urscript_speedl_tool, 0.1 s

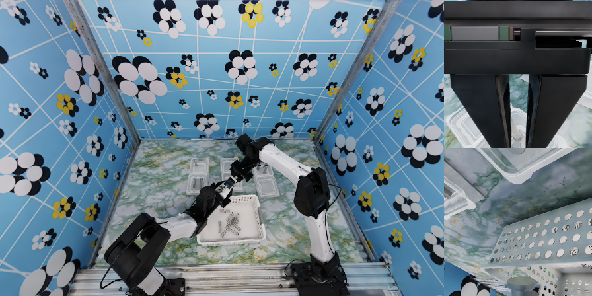R 51 737 442, -52 82 -22, 73 30 -62, 11. L 38 722 421, 56 25 79, 73 30 -62, 31. Camera 878, 1 75 66, 100 -1 0

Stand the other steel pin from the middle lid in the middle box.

speedl(in_tool([0.000, 0.000, 0.000, 0.00, 0.00, 0.00]), a=5) # right
rq_move(255) # right
speedl(in_tool([0.000, 0.000, 0.000, -0.04, -0.05, 0.00]), a=5) # left
rq_move(255) # left
